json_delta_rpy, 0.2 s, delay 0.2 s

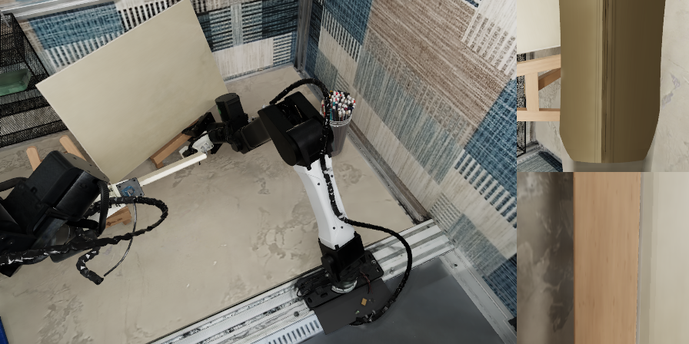R 532 -110 52, 63 67 -40, 38 20 91, 22. L 184 141 338, 65 -8 -76, -76 -9 -64, 8. Camera -209 -4 863, 54 -24 -81, -40 -92 0

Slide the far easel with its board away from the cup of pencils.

{"right": {"position": {"x": 0.3, "y": 0.1, "z": 0.8}, "grip": 0.08}, "left": {"grip": 0.00}}
